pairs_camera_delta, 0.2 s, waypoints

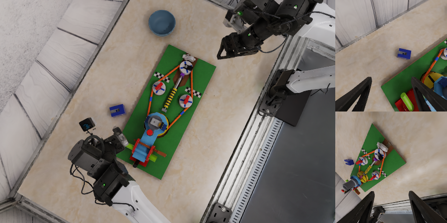R 208 -196 694, -37 22 90, 88 -23 42, 71. L -215 82 692, -29 -41 86, 88 -48 7, 80. Camera 845, 0 -13 -99

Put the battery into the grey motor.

R: position x=+10 y=+4 z=-10 rotation rx=+7.5 ry=-4.4 rz=-3.0 | L: position x=+1 y=-34 z=+33 rotation rx=+2.5 ry=-0.1 rz=+7.7 grip=-1
